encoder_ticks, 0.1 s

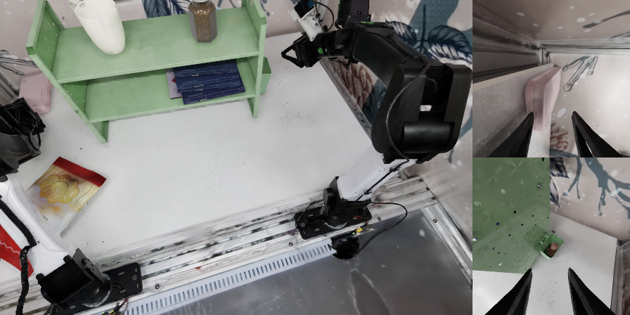R joints -16 88 70 -25 -38 -30, 427 -324 224, 71 43 -55, 51 -86 -1, 50. L joints 21 143 84 43 14 -88, 610 494 44, 96 11 -27, 27 6 96, 57. Camera -126 7 714, 47 -15 -87, -29 -96 0
1870,3050,2842,1762,1612,1703,50,2286,3670,3008,2537,2207,1049,57

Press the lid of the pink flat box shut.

1870,3050,2842,1762,1612,1703,50,2283,3640,2982,2512,2196,1078,51
